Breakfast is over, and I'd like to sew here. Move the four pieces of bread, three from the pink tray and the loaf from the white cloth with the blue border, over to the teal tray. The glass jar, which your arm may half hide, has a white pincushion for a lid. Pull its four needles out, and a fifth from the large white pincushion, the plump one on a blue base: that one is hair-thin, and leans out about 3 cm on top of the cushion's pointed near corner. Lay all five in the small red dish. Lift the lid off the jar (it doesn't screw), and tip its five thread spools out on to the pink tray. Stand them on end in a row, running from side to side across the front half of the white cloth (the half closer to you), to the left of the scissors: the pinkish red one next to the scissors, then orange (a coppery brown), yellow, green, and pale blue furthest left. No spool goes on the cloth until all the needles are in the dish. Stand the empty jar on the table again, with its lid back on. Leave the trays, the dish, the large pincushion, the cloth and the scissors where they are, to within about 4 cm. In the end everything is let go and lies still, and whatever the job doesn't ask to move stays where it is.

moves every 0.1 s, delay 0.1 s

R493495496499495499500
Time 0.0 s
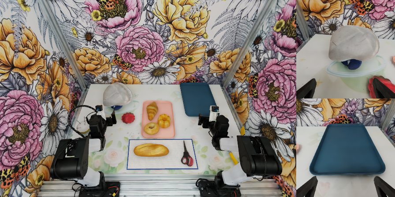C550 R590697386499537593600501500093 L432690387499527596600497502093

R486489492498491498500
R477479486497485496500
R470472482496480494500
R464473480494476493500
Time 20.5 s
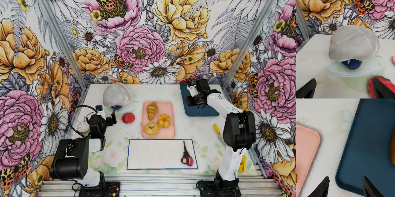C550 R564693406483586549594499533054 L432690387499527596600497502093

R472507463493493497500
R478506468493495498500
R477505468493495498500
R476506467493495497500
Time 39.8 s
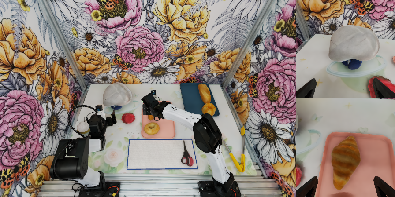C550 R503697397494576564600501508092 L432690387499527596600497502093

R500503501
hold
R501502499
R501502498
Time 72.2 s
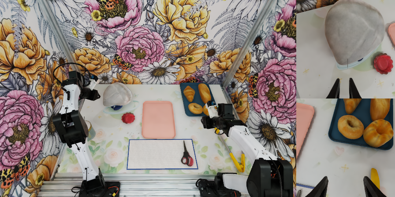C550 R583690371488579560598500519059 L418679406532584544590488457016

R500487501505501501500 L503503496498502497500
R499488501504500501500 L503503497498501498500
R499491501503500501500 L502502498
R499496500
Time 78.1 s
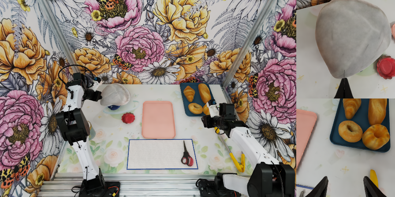C550 R583687371487576563598501519059 L420685410533584543589487457000

L504491496
L504491497
L503491498
L503491498
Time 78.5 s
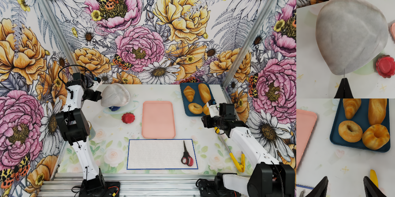C550 R583687371487576563598501519059 L420685409533584542589487456000

L503491499
L502492499
L502494499
L501498499
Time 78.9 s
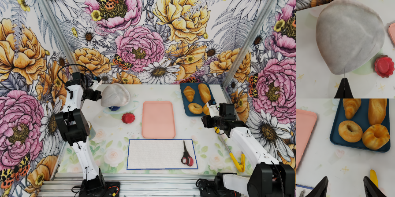C550 R583687371487576563598501519059 L420682409534583544589487456000

hold
L500503500
L500503500
L500503500
L500503500
L500503500
L500503500
L500503500
L500503500
L503501487
L507500474
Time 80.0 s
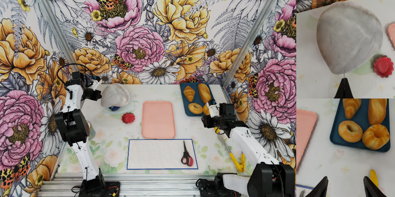C550 R583687371487576563598501519059 L420682408534583544589487456000

L516499466502499500500
L522491469508498501500
L525490476512497502500
L531497488516494502500
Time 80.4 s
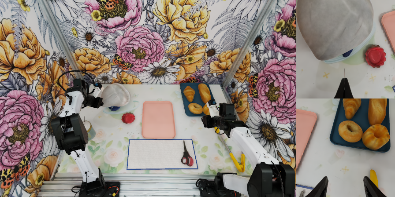C550 R583687371487576563598501519059 L427685393535584542589485457000

L532505498518492502500
L531510504519489502500
L529508509521488502500
L527504512523486502500
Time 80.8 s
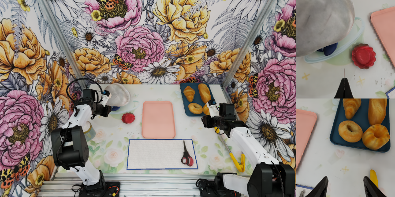C550 R583687371487576563598501519059 L441692386534579552590489458000

L526500514524485502500
L526498515525485501500
L526497515526484501500
L525497514525484500500
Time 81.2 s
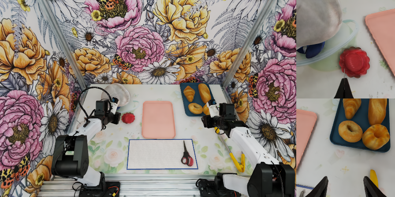C550 R583687371487576563598501519059 L454699383529571565593496463000

L522501516523484500500
L516501519522485499500
L508502520518487499500
L502507519514489499500
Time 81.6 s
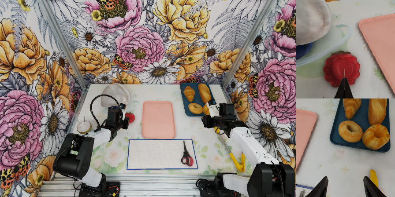C550 R583687371487576563598501519059 L463705383524561575595501469000

L499505518511491499500
L499506517509492499500
L499504513507494499500
L499505510506495499500
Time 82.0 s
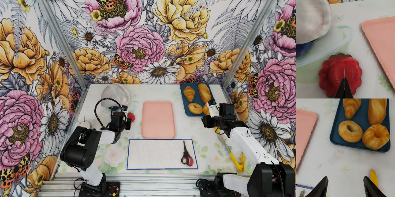C550 R583687371487576563598501519059 L464709386521557579596502473000

L499504508505495499500
L500506508505496500500
L500507507504496500500
L499508506504496500500
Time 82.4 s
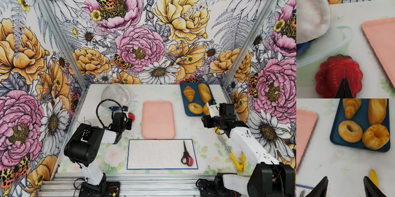C550 R583687371487576563598501519059 L465711388521556581596502474000

L498507506503496500500
L498505506503496500500
L498502505503496500500
L497500505503496500500
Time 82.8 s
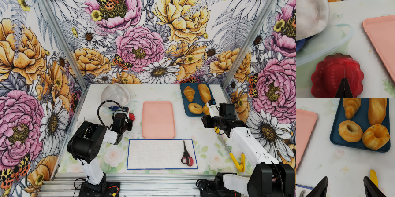C550 R583687371487576563598501519059 L465713388521556581597502474000

L497499505503496500500
L497500505503496500500
L497500505503496500500
L497500504502497500500
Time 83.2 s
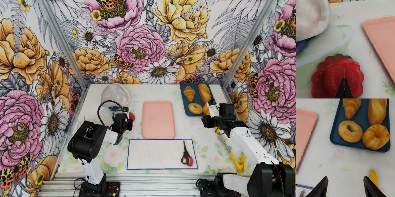C550 R583687371487576563598501519059 L465713389519554582597502476000

L498499502
L499498501
hold
hold
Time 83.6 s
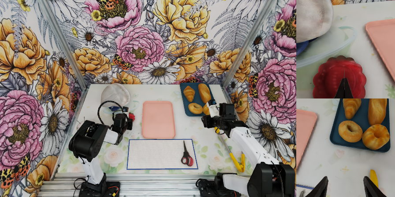C550 R583687371487576563598501519059 L465713389518553583597502478000

hold
hold
hold
L500501499500500500516
L500501499500500500516
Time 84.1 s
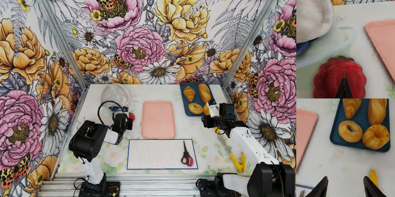C550 R583687371487576563598501519059 L465713389518553583597502478004

L500501499500500500511
hold
hold
hold
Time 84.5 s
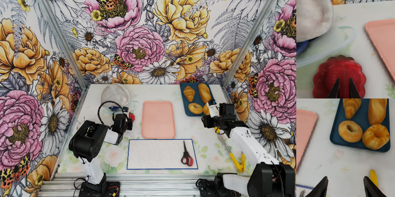C550 R583687371487576563598501519059 L465713389518553583597502478015

L496488498498499501500
L493476496496498501500
L488456492493497501500
L485438491492496501500
L476438482490496501500
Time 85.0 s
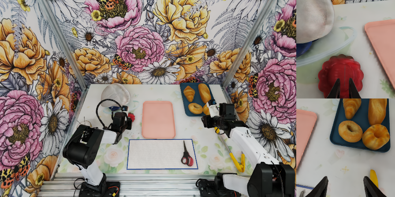C550 R583687371487576563598501519059 L464702387517555582598502478015

L466451470486497503500
L461477460483499504500
L463491458483503504500
L468495459485505503500
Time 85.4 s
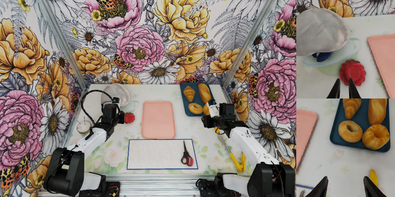C550 R583687371487576563598501519059 L452686381511561579599502484015

L471491462488507503500
L474484464491508502500
L475480466493508501500
L475478466494509501500
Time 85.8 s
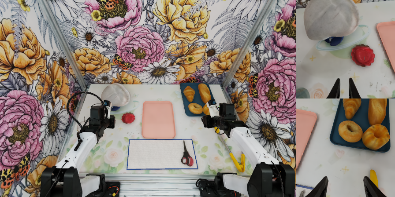C550 R583687371487576563598501519059 L440684371510568572599503484015

L476479466494509501500
L477479465494510501500
L479480465494510501500
L479479464494511500500
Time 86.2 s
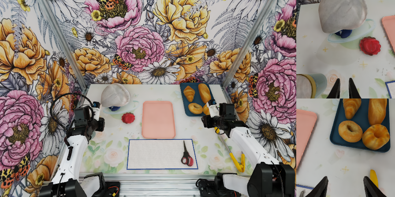C550 R583687371487576563598501519059 L428679362509572568598504482015

L480480464494511500500
L479483467495511499500
L478487470495511499500
L477491473495511498500
